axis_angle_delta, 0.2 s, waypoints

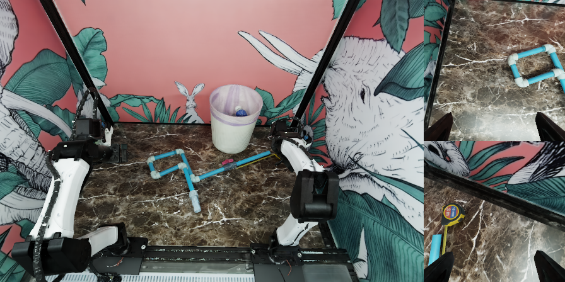R 355 -397 170, 26 -58 -77, -91 -42 1, 90. L 263 342 268, 56 8 -83, 14 -99 0, 92. Camera -175 -42 882, 65 1 -76, 4 -100 2

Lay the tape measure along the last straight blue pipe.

right position: 0.0 0.1 0.2; rotation: 0.26 -0.44 0.86 1.0; gripper: 9.1
left position: 0.0 -0.1 0.0; rotation: -0.91 0.42 -0.04 0.8; gripper: 9.3
